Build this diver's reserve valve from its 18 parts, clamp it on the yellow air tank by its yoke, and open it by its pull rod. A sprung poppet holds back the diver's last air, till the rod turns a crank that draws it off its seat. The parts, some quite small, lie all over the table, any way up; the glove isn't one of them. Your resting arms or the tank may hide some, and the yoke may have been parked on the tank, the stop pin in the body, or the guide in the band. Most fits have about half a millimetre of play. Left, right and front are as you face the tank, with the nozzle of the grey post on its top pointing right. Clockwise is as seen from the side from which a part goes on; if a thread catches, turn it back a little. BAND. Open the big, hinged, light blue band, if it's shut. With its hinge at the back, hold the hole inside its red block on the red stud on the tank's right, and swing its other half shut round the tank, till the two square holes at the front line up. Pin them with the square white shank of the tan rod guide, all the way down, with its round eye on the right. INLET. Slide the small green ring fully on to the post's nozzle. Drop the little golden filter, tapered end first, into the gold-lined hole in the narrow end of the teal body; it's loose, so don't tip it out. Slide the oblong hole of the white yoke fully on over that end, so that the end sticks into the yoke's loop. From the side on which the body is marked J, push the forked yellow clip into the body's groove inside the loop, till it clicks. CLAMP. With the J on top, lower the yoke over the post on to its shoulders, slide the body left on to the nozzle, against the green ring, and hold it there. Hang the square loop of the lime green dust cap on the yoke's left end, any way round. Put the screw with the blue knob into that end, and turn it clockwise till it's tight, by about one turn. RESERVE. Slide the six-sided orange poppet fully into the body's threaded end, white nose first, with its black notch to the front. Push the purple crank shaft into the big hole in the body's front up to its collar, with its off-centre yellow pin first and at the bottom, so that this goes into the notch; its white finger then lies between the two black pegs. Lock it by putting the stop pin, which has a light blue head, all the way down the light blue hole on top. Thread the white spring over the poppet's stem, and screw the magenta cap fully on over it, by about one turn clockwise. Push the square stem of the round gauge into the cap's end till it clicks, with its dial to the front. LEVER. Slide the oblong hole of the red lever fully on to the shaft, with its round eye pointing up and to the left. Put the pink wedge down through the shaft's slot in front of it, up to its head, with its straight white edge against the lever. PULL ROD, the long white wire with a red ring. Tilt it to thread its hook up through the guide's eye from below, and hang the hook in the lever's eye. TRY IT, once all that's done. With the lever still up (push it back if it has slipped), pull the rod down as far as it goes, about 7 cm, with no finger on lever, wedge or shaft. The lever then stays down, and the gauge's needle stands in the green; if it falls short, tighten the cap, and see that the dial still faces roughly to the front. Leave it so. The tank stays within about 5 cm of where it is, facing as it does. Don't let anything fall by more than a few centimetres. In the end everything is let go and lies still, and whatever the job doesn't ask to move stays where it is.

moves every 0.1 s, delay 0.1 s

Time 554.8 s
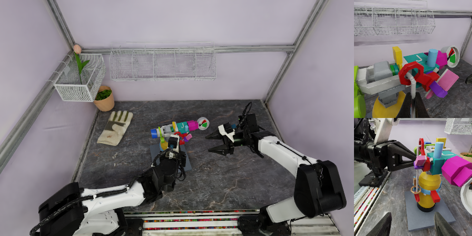C550 R532663347402517492492500600060 L501658349520509598598500480004

L502504500
L501502499
hold
hold
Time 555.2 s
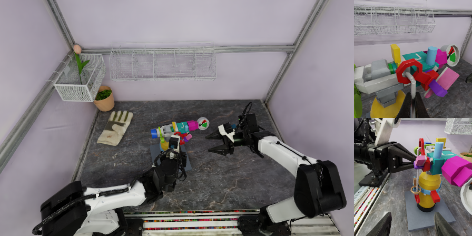C550 R532663347402517492492500600060 L502659350521509597598500479004

hold
hold
hold
L499502502499500500497
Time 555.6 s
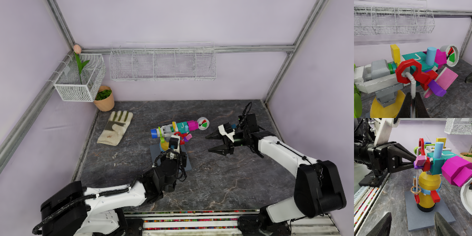C550 R532663347402517492492500600060 L502659349520508598598499480004

L498502505
L498502504500500497497
L498502503501501495497
L497505502502501492497
L496506501503501490497
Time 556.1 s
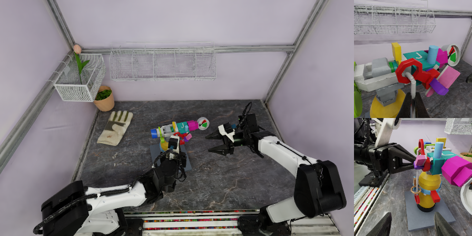C550 R532663347402517492492500600060 L501659350520508598598497480004

L496511501502501490497
L496516501501501492497
L496520501500500495497
L497522500500499497497
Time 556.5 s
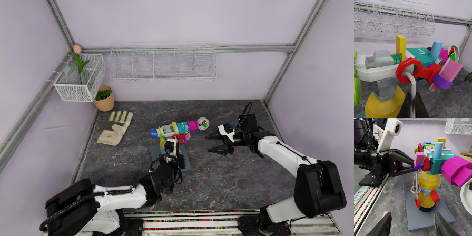C550 R532663347402517492492500600060 L501663349522503597597490478004

L501522501499499502497
L505522501497500505497
L503515502498499505497
L502516501497499508497
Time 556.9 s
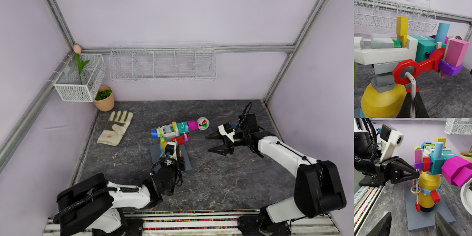C550 R532663347402517492492500600060 L501668349522503598597489479004

L502518501496500511497
L502519501495500513497
L503521501494500514497
L504522501493500516497
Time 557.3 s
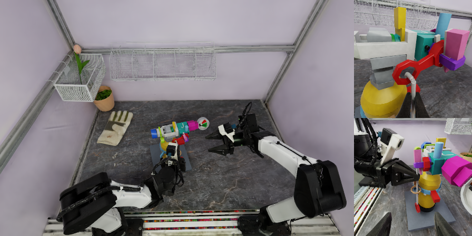C550 R532663347402517492492500600060 L501671350521505598598492480004

L505521500493500518497
L504521500494501516497
L502521499495501512497
L502518499496502509497
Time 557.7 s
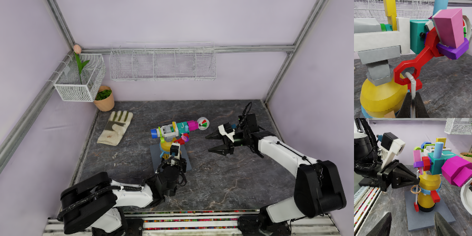C550 R532663347402517492492500600060 L502674350519511598598500481004

L501515499496501508497
L501515499496501508497
L500515499496501508497
L500515499496501508497
L500515499496501508497
L500514499497501507497
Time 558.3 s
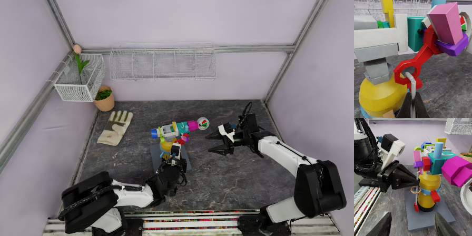C550 R532663347402517492492500600060 L502674350519511598598501481004

L500513499497501507497
L500509499498501505497
L498508500498500504497
L498508500498500503497
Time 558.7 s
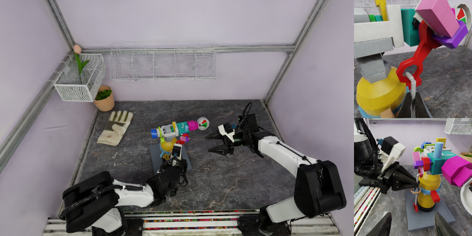C550 R532663347402517492492500600060 L502676350520513597598504480004

L498507500498500503497
L499503500499500501497
L500501500500500500497
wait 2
L499502500499500500514
L499502500499500501514
L499501500500500500511
L501491501502500496500
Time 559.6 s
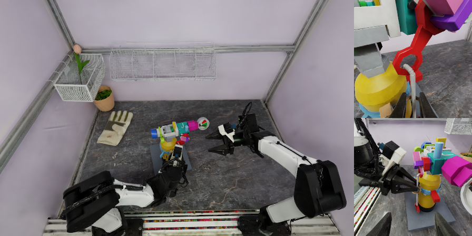C550 R532663347402517492492500600060 L502679349519517597597510479016

L502486502503500493500
L502486502503500493500
L496489493502499494500
L490494484501498496500
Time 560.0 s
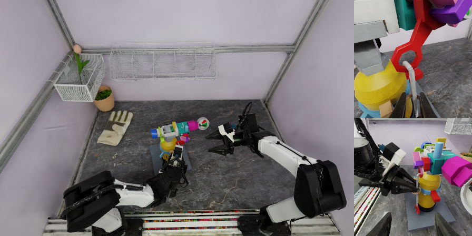C550 R532663347402517492492500600060 L502679349519517597597510479017

L485494476501497498500
L483495474501497499500
L485496481500496500500
L484496486500497500500
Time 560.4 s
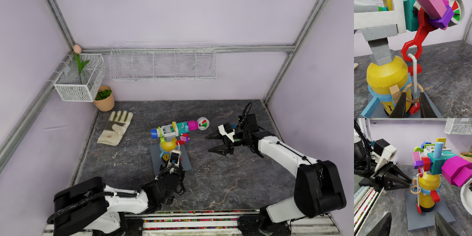C550 R532663347402517492492500600060 L500678342521515597597507478017

L485496489500497500500
L485497488
L488497489
L491499493
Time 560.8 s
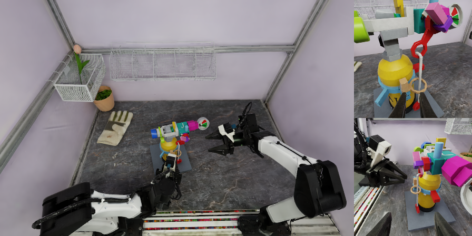C550 R532663347402517492492500600060 L496676338520514597598505479017

L491500495500498501500
L491500495
L490498493
L491496493501499500500
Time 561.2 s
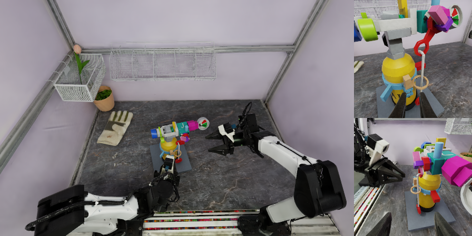C550 R532663347402517492492500600060 L495675336520514597598506479017

L491497494
L493500497
L495501498
L496501499
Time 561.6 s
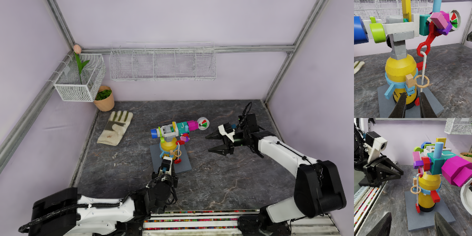C550 R532663347402517492492500600060 L493674335521513597598504479017

L496501499
L496501499
L496501499
L497501499
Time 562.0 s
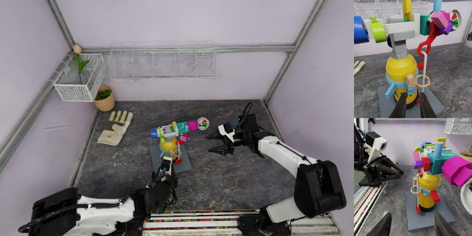C550 R532663347402517492492500600060 L493674335520513597598505479017

hold
hold
hold
hold
